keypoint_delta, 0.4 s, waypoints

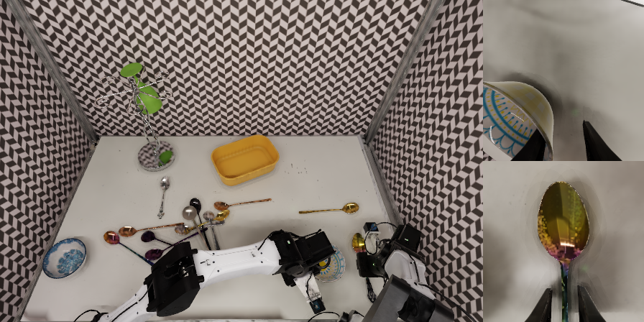R 372 873 294, -1 95 32, 100 0 1, 27. L 179 846 263, 34 93 12, -88 36 -31, 38. Camera 889, 0 78 62, 100 0 0

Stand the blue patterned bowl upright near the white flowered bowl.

R500499500498499502507498502 L503495504510499507515489510
